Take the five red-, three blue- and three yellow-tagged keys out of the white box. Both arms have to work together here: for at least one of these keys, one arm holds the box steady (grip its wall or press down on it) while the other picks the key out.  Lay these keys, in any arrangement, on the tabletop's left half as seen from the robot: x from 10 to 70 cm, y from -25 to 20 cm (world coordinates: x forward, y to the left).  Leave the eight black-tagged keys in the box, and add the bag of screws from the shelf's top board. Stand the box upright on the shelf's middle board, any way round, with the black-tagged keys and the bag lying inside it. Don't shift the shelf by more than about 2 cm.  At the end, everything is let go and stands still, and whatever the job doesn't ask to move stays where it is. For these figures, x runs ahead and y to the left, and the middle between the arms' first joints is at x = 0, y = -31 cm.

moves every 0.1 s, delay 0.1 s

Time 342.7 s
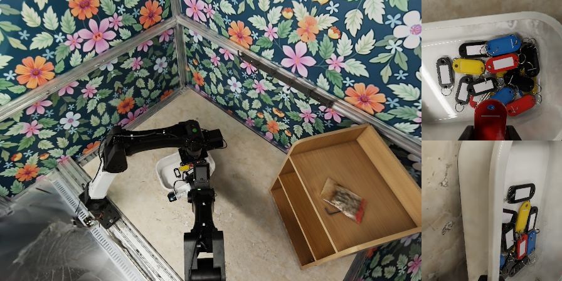C556 R483737359474579556466439571009 L483723378489596524594502534022

L505492503502501496490
L506492502502501496490
L506492502502500495490
L506492501501500495490
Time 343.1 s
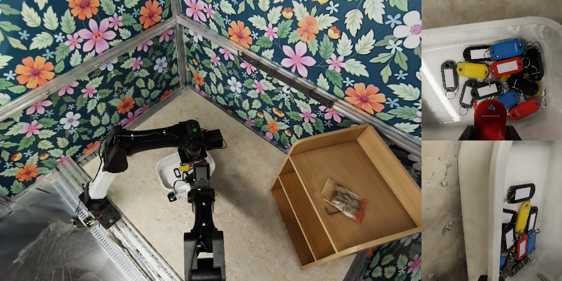C556 R483737359474579556466439571009 L482723378488596525594504533022

L506492501501500495490
L505492501501500496490
L504493500501500497490
L502493500
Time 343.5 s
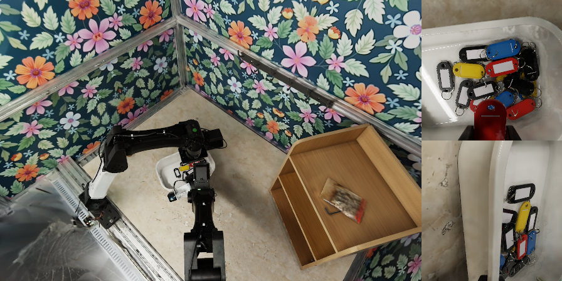C556 R483737359474579556466439571009 L483722379490596525594502533022

L501494499
L501497499
hold
hold
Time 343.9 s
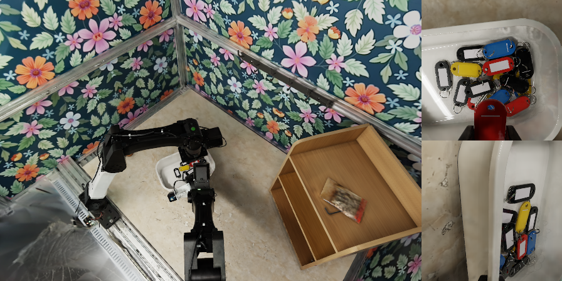C556 R483737359474579556466439571009 L484720379492596526594499533022

L500502499
L500502499
hold
L499502500
L499502500
L499502500
L499502499
L499502500
L487502527501505500508
L475502555502510499500
L465502578503514499500
L464496588504517496500
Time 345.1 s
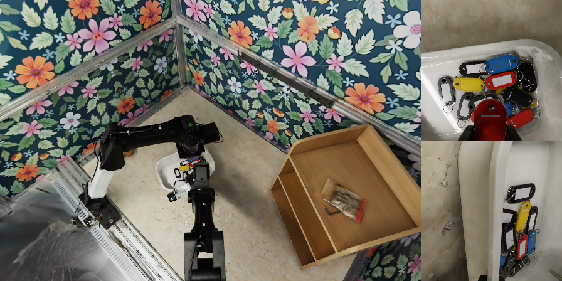C556 R483737359474579556466439571009 L479722388491596526595500530022

L470495586504521495500
L474497581504524495500
L475499579503525496500
L476500579503526496500
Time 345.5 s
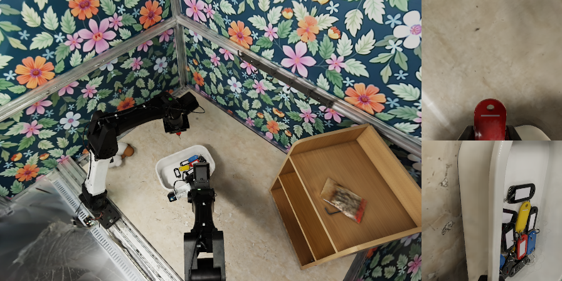C556 R483737359474579556466439571009 L465721417497595530598497520022

L481512576503525496500
L487527572503524496500
L498553551501519497500
L508567534500514497500
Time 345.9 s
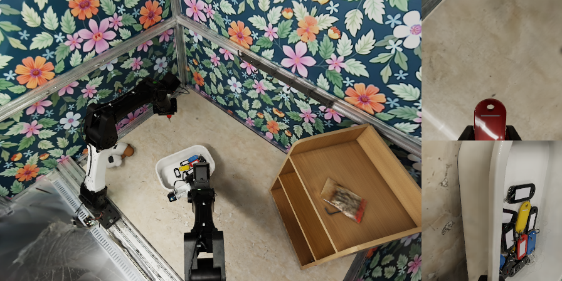C556 R483737359474579556466439571009 L453723440503595532600495504022

L515566529501510496500
L516561531501508496500
L515549533502506496500
L510541531502504496500
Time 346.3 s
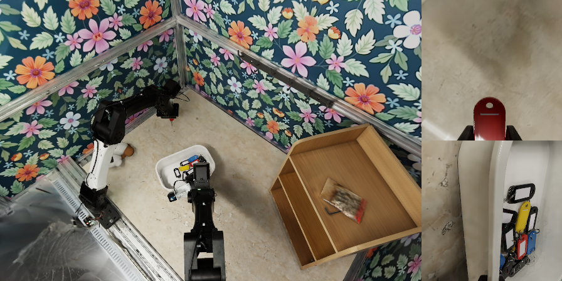C556 R483737359474579556466439571009 L455740449507595532600494495022

L502536519499502498500
L503520512500502497500
L507504510502502496514
L509499510503502495513
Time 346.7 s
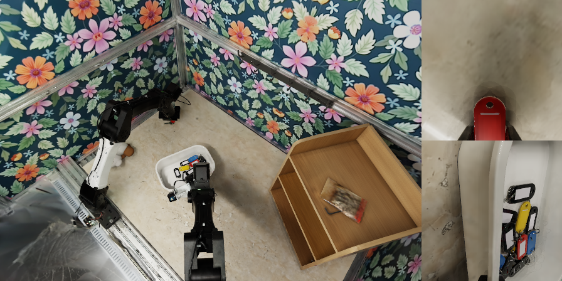C556 R483737359474579556466439571009 L454750453505595530600496495024

L508501508502502496508
L507503506502502496500
L505504505501502497500
L503505504
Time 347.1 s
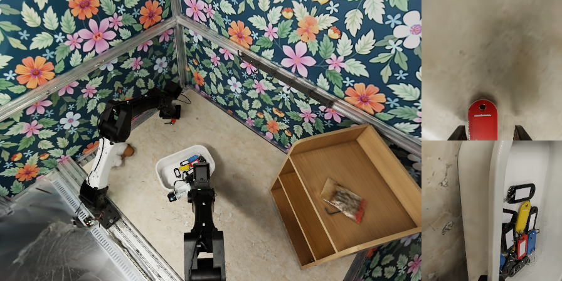C556 R483737359474579556466439571009 L456748454508594532600493493034

L500505501
L499505500
L499475499
L499447498
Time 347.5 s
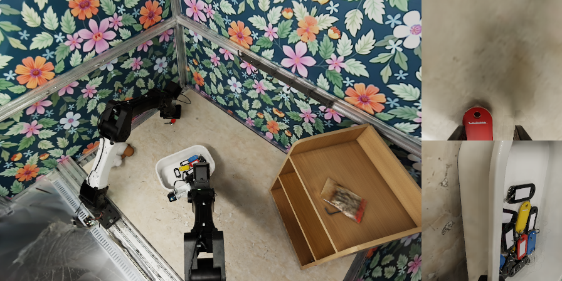C556 R483737359474579556466439571009 L457749455510594532599492492034

L498422496
L495412490
L500430460495504504500
L505454432491507506500
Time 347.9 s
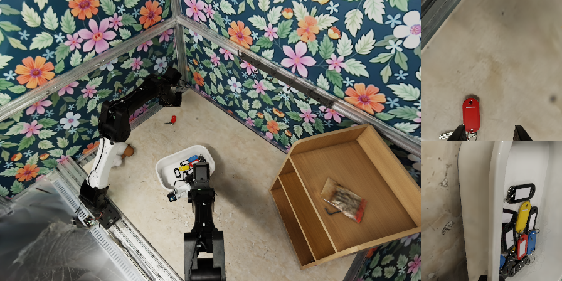C556 R483737359474579556466439571009 L460726459514592538599489492034

L511485406487511510500
L523493397488514509500
L527493400492514506500
L524492407495512505500
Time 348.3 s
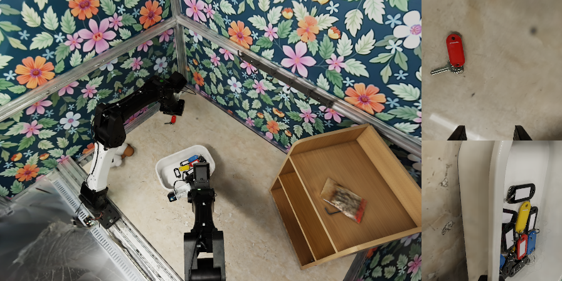C556 R483737359474579556466439571009 L465723434510596524598495479034

L521492411496511504500
L522492414497510503500
L522495414497510503500
L521497415496510504500
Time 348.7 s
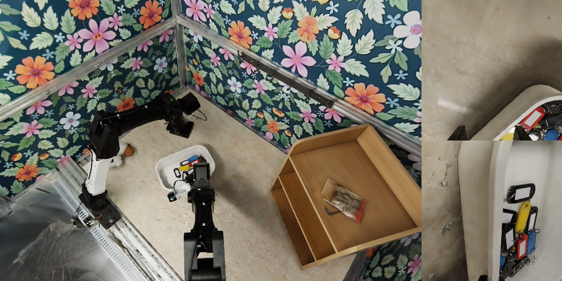C556 R483737359474579556466439571009 L475724405509598516593498463034

L513514436497506503500
L504531457498502503500
L495526479
L496509493501497500500
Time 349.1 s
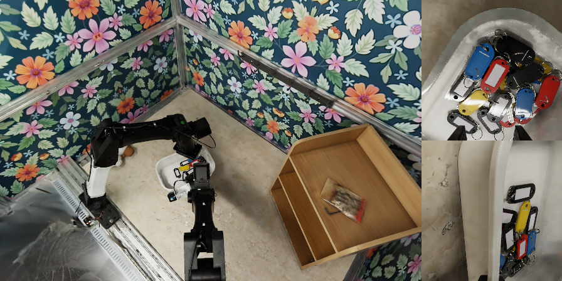C556 R483737359474579556466439571009 L481732384506599511588500453034

L501496498502497497500
L498495497
L495495496
L494495495
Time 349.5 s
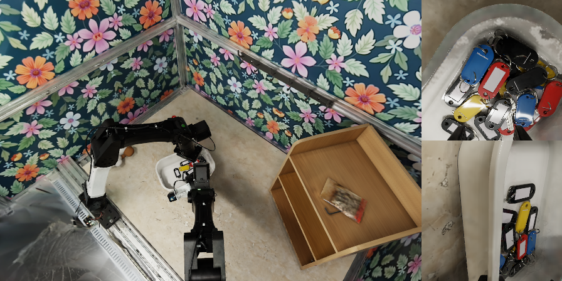C556 R483737359474579556466439571009 L482734384507599511589499454034

L494494496
L496493498
L497494498
L498496499
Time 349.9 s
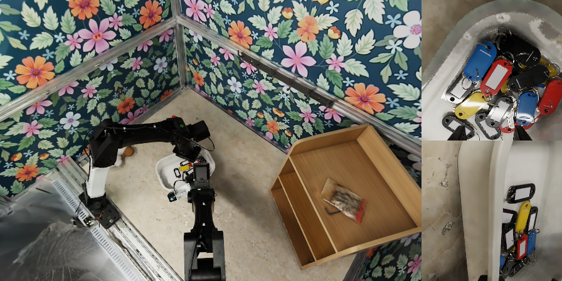C556 R483737359474579556466439571009 L481733384508599512590498456034

L497500499
L497502499
L498501499
hold
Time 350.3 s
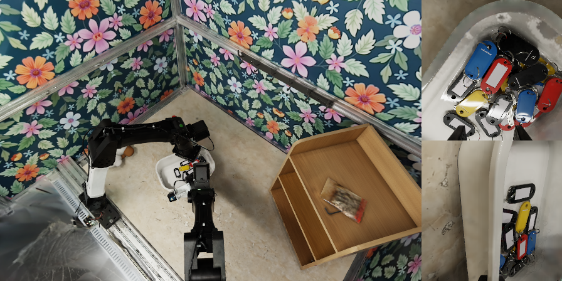C556 R483737359474579556466439571009 L481732384508599512590498456034

hold
hold
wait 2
L502515501
L504526502
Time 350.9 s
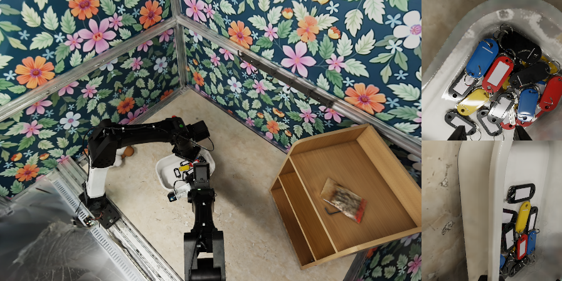C556 R483737359474579556466439571009 L480732383507599512590499456034

L505529503
L507530505
L509530506
L507531506
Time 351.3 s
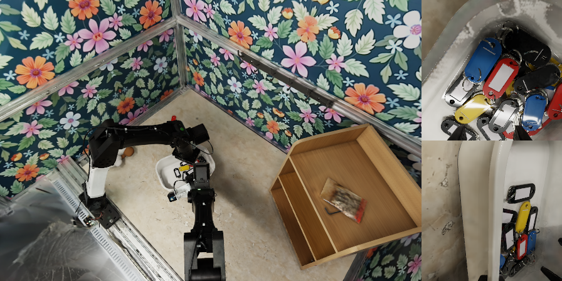C556 R483737359474579556466439571009 L480737383507599512590499456034

L506529505
L505525505
L505523505
L504519505
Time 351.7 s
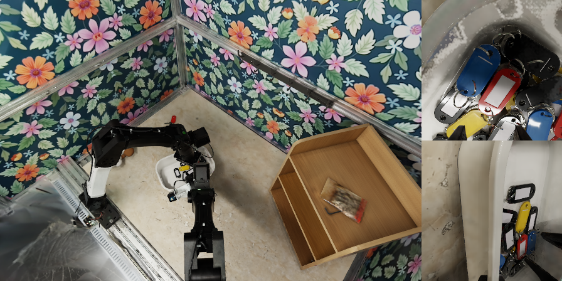C556 R483737359474579556466439571009 L481743384507599512590499456034

L503519505
L502520504
L502522504
L501521503
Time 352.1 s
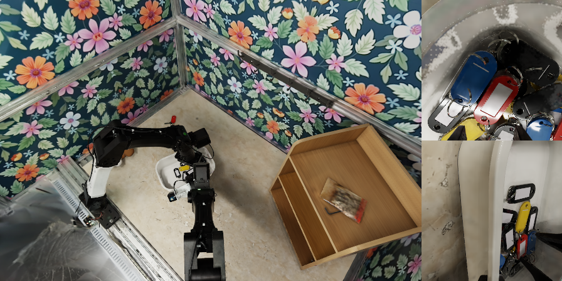C556 R483737359474579556466439571009 L482745384508599513590498456034

L501518503
L501515503
L500514503
L500514503
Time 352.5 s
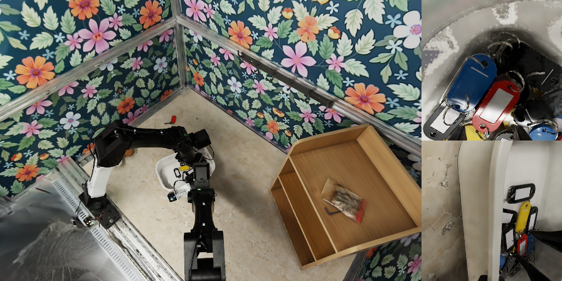C556 R483737359474579556466439571009 L482746384508599513590498456034

L500514502
L500512501
L499507501
L499506501
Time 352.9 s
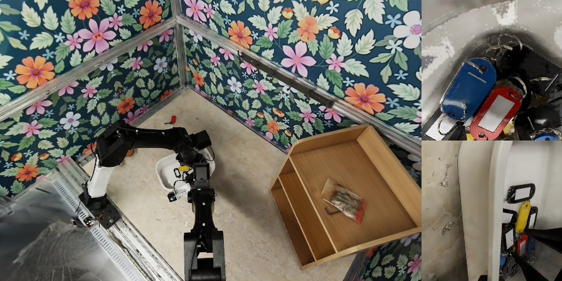C556 R483737359474579556466439571009 L482748384507599512590499456034

L499506501
L499505501
L499505501500500501479
L499505501500500501479
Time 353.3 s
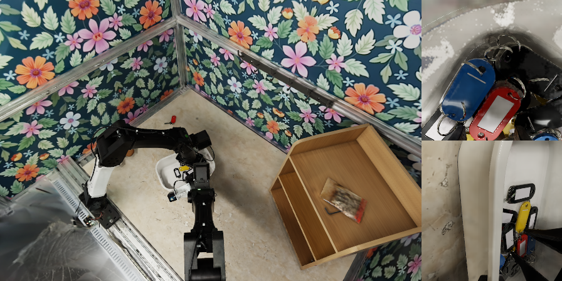C556 R483737359474579556466439571009 L483748384508599512589499455030

L498505500499500502488
L498506499
L499506498
L499506498
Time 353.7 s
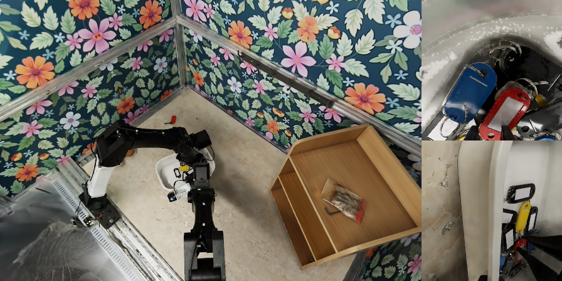C556 R483737359474579556466439571009 L482748385508599514590499456015

L499506498
L499506498
L499506498
L498492497
L497478496
L496459494499503501500
L495440492500505500500
L493434488502516496500
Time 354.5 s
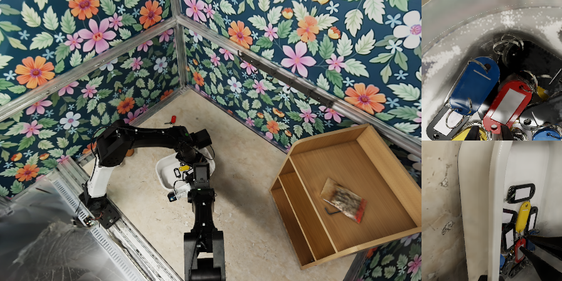C556 R483737359474579556466439571009 L481746385505599512589501455014

L489432483504527493500
L485439480506536492500
L483452476506542492500
L485463475506545493500
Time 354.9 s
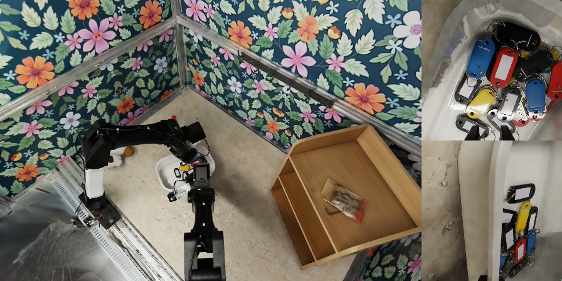C556 R483737359474579556466439571009 L477731382512598515577501436014

L489465475506547492500
L499469483504535491500
L505472489503523491500
L508478493502513492500
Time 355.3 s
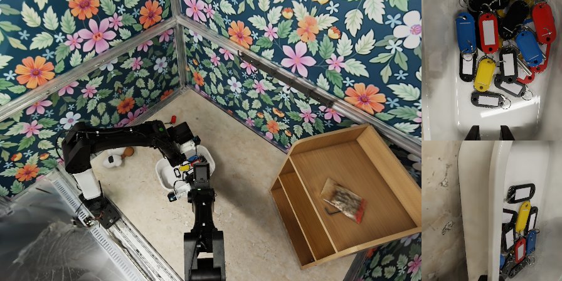C556 R483737359474579556466439571009 L471726376518598512548502412014

L507482494501507493500
L506482494500504494500
L505481495500503494500
L505482496500502494500
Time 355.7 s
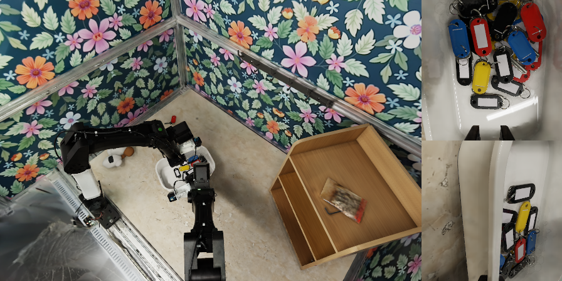C556 R483737359474579556466439571009 L472725376520597511541502409014

L504485497501501495500
L503491498
L503497499
hold
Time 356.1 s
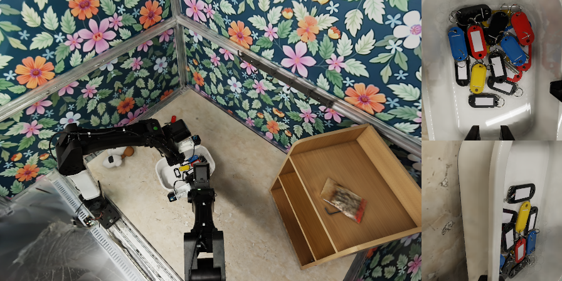C556 R483737359474579556466439571009 L473721375525596511540501408014

hold
hold
hold
hold
hold
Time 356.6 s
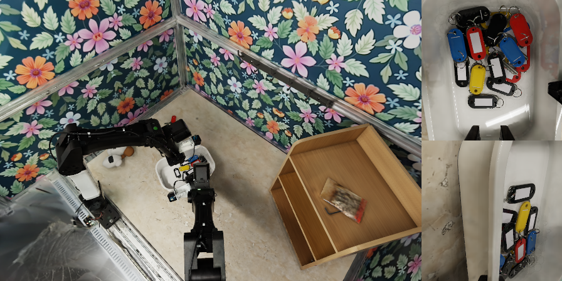C556 R483737359474579556466439571009 L473721375526596512540501408014

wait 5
R500500500500500500524
R500500500500500500524
R500497502501501500515
R500492508504501500500
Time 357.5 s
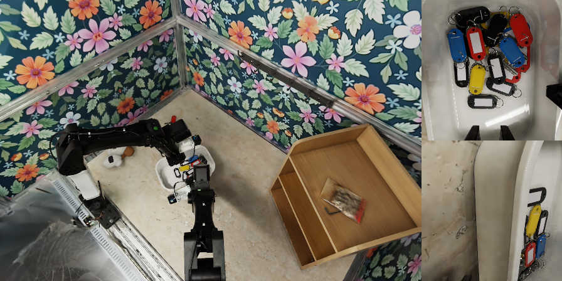C556 R483739357474581553466441573032 L473721375525596511540500408014

R500492508504501500500
R500492508504501500500
R500492508504500500500
R500492508504500500500
R505479497504500500500
R510465486503501500500
R517455474503507502500
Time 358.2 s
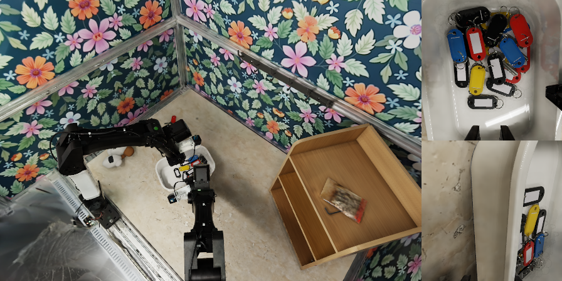C556 R483737357474580554466440573032 L473721375525596512540500408014

R521450465502514504500
R523463465501523506500 L504511498497493504509
R523478469499530508500 L508522497495487507509
R524489472498535510500 L510532495493481510516
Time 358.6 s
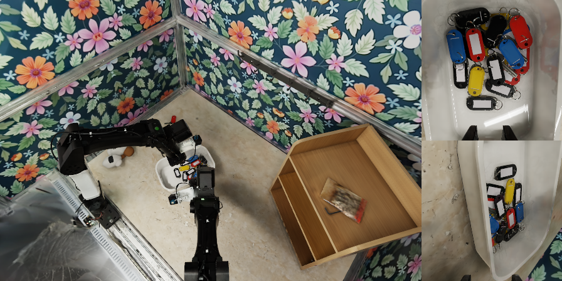C556 R489722349479576562479435573032 L475722375525596511542500409020

R526490475498538510500 L506536495493478512511
R526485478501539510500 L500522498495482509506
R526481479502540510500 L496509500498488506500
R524482476502540511500 L492499501500493503500
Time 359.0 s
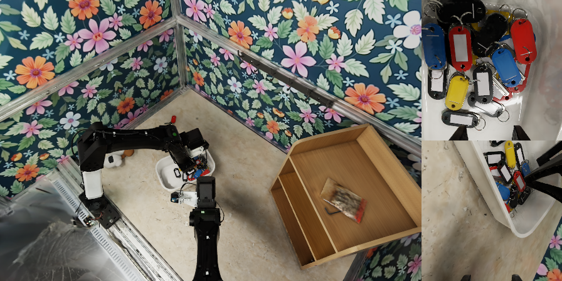C556 R496719342495576565512436576032 L480733373515599507556498417033

R524485474501540511500 L492497501501496503500
R525487472500540511500 L491499501501498503500
R526488472500540510500 L491499501501499503500
R526489471500540510500 L493498500
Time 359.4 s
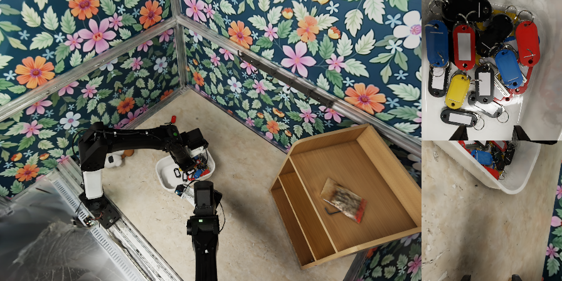C556 R503713336512574566545437563032 L479733373514599508560498420033

R526487471501540510500 L494498500
R526483471502540510500 L496498500
R525478473503540509500 L498498500
R525476473503541509500 L499498500
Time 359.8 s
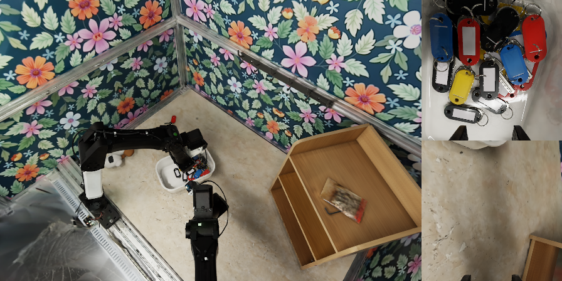C556 R510711328527577557572444541032 L478733373511599508560500420033

R525477472503541509500 L500498500
R525480470502541509500 L500498500
R526483468501541508500
R527485467500541508500
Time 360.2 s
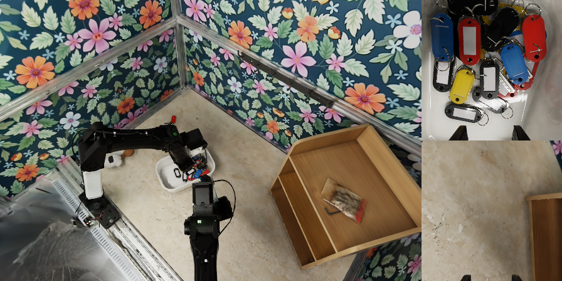C556 R516704322539579548587452509032 L478732373512599508560500420033

R528487466499541508500
R520493473498529505500
R512497480498518502500
R506500486498509500500
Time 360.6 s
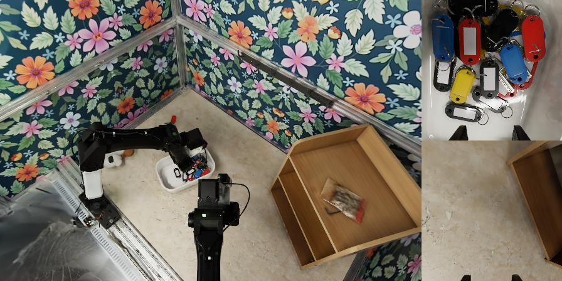C556 R522699316546582534589460478032 L478732373512599509560500420033

R505499491498505498500
R505498494498503498500
R505498496499502497500
R504497497
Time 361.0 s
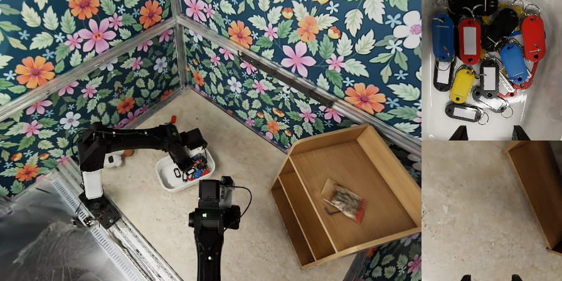C556 R523700313546583530588460474032 L478732373512599508560500420033

R503497499
R502498499
hold
hold
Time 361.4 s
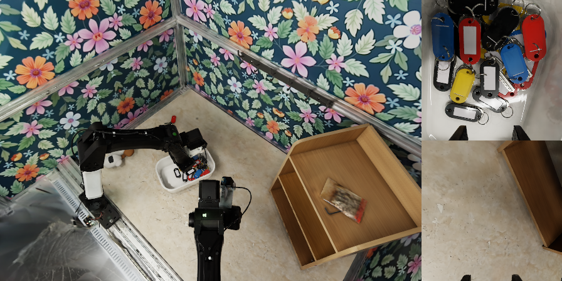C556 R524700313548582529587459473032 L478732373512599508560500420033

hold
hold
L500514501
L500525502
L501527502
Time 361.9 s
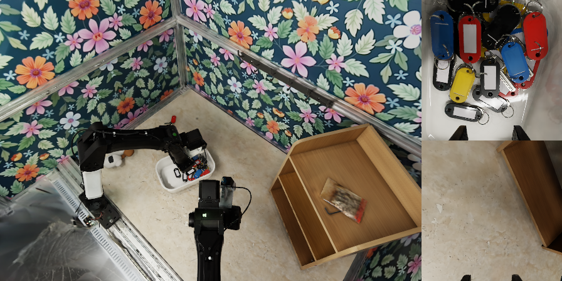C556 R524700313549582529587458473032 L477734373511599508560500420033

L507526504
L510525505
L509527505
L506526504
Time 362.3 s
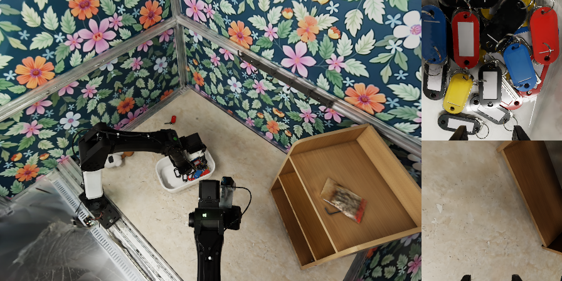C556 R524700313549582529587458473032 L477739373512599508560500420033

L506522503
L505520503
L504517503
L503517503
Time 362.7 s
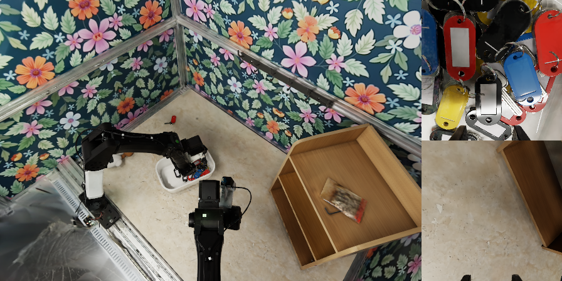C556 R524699313549582530587458473032 L478743373512599509560499420033

L503518503
L502520503
L501518502
L501515502
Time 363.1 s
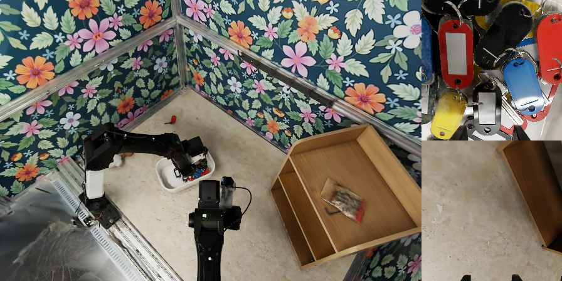C556 R524699313549582530587458473032 L479746374513599509560499420033

L501512502
L501511502
L500511502
L500511502
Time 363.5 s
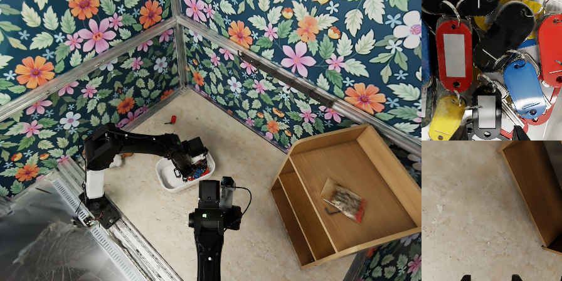C556 R524699313549582530587458473032 L479746374513599509560499420033

L500510502
L500506502
L501501501
hold
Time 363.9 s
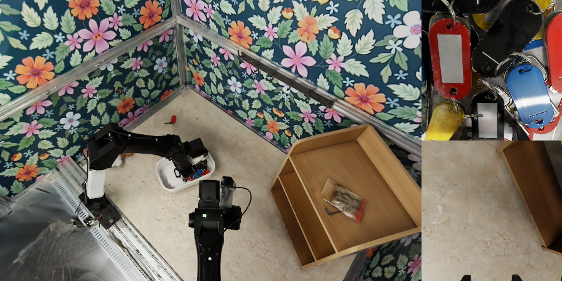C556 R524699313549582530587458473032 L479749374511599508559500420033

hold
hold
L501501500499500500481
L501501500499500500481
L500501501499500500489
